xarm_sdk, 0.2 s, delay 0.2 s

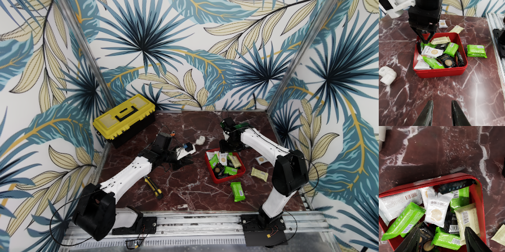R 338 -169 108, 16 0 -99, 6 -100 1, 55. L 251 42 173, 12 -83 -55, -99 -16 2, 22. Camera -109 70 895, 62 -3 -78, -2 -100 2
right.set_servo_cartesian([337.8, -169.3, 107.7, 179.5, -9.1, 3.6])
right.set_gripper_position(544)
left.set_servo_cartesian([251.1, 42.3, 172.8, 177.9, -56.9, -79.1])
left.set_gripper_position(217)

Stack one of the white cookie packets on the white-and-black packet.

right.set_servo_cartesian([339.2, -162.7, 98.5, 179.6, -11.4, -7.6])
right.set_gripper_position(546)
left.set_servo_cartesian([251.1, 42.3, 172.8, 177.9, -57.0, -79.2])
left.set_gripper_position(220)
